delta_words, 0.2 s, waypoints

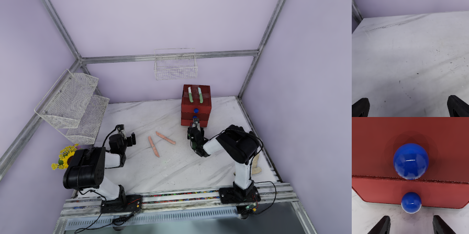R 112 786 542, 3 38 93, 100 0 -3, 48. L -339 774 484, -14 43 89, 99 7 12, 89. Camera 847, -1 78 63, 100 2 0

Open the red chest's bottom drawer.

R right 1 down 8 near 8 tipaway 1 open 1 L right 0 tipaway 0 open 1
